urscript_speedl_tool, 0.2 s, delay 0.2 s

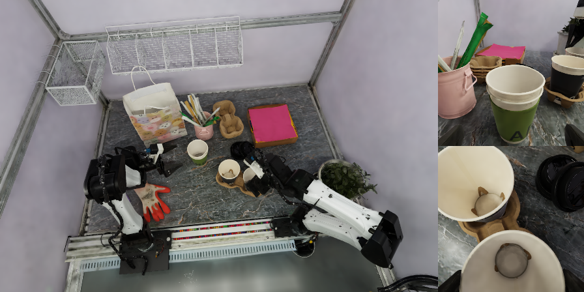R 122 858 341, -42 81 41, 70 0 72, 88. L -203 864 444, 94 4 34, 34 -1 -94, 92. Camera 979, -2 87 49, 100 2 0

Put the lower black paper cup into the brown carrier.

speedl(in_tool([0.000, -0.001, 0.002, 0.01, 0.03, 0.01]), a=5) # right
rq_move(18) # right
speedl(in_tool([0.000, 0.000, 0.000, 0.00, 0.00, 0.00]), a=5) # left
rq_move(0) # left
